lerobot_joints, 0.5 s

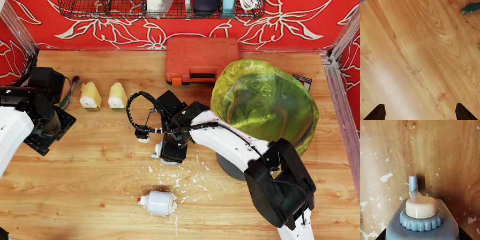R joints 43 124 96 -49 -12 -40, 321 32 53, 2 31 -95, 99 -12 -2, 58. L joints -4 92 79 -69 -18 -61, 313 334 165, 15 28 -95, 86 -50 -1, 70. Camera 12 -24 838, 46 3 -89, 2 -100 -2
{"right_j1.pos": 42.8, "right_j2.pos": 124.4, "right_j3.pos": 95.6, "right_j4.pos": -49.2, "right_j5.pos": -12.0, "right_j6.pos": -39.9, "right_grip.pos": 62, "left_j1.pos": -3.9, "left_j2.pos": 91.6, "left_j3.pos": 78.7, "left_j4.pos": -69.2, "left_j5.pos": -17.6, "left_j6.pos": -61.3, "left_grip.pos": 75}

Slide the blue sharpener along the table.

{"right_j1.pos": 50.9, "right_j2.pos": 133.1, "right_j3.pos": 113.4, "right_j4.pos": -53.8, "right_j5.pos": -4.2, "right_j6.pos": -13.0, "right_grip.pos": 18, "left_j1.pos": -3.9, "left_j2.pos": 91.6, "left_j3.pos": 78.7, "left_j4.pos": -69.2, "left_j5.pos": -17.6, "left_j6.pos": -61.3, "left_grip.pos": 75}
